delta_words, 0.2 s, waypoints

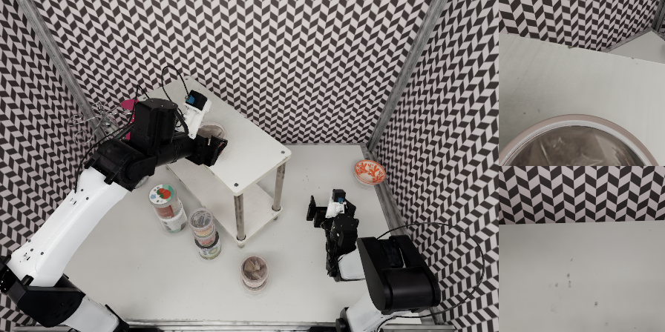R 247 756 485, 3 18 98, 100 0 -3, 90. L -101 472 486, 49 47 74, 83 0 -55, 80. Camera 883, -1 77 64, 100 1 0

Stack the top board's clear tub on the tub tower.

R right 0 L left 8 up 22 near 54 tipaway 3 cw 3 tipright 2 close 41
